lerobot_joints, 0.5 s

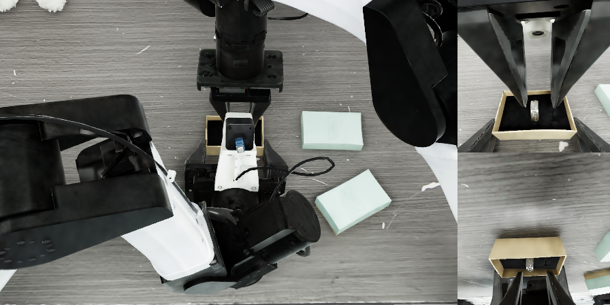R joints 42 135 113 -82 -10 43, 282 -13 47, -28 -2 -96, -4 -100 3, 28. L joints -73 123 45 32 -66 -42, 253 -6 21, 95 0 -30, 0 -100 -2, 75. Camera -122 14 733, 46 -2 -89, 0 -100 2
{"right_j1.pos": 42.1, "right_j2.pos": 135.3, "right_j3.pos": 113.4, "right_j4.pos": -81.6, "right_j5.pos": -10.3, "right_j6.pos": 43.4, "right_grip.pos": 31, "left_j1.pos": -72.6, "left_j2.pos": 122.7, "left_j3.pos": 45.4, "left_j4.pos": 32.0, "left_j5.pos": -66.2, "left_j6.pos": -42.5, "left_grip.pos": 83}

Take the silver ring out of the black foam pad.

{"right_j1.pos": 42.4, "right_j2.pos": 134.7, "right_j3.pos": 110.1, "right_j4.pos": -77.2, "right_j5.pos": -10.4, "right_j6.pos": 43.8, "right_grip.pos": 30, "left_j1.pos": -72.6, "left_j2.pos": 122.7, "left_j3.pos": 45.4, "left_j4.pos": 32.0, "left_j5.pos": -66.2, "left_j6.pos": -42.5, "left_grip.pos": 81}
